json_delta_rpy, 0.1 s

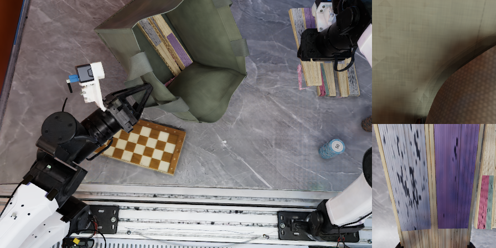R 406 -268 160, 29 6 -96, 6 -100 -4, 48. L 256 119 252, 71 -70 -2, -43 -46 78, 18. Camera -2 22 817, 31 2 -95, 3 -100 -1

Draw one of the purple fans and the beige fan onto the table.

{"right": {"position": {"x": 3.2, "y": -3.3, "z": -8.9}, "rotation": {"roll": -0.2, "pitch": 0.9, "yaw": -0.4}, "grip": 0.05}, "left": {"grip": 0.00}}
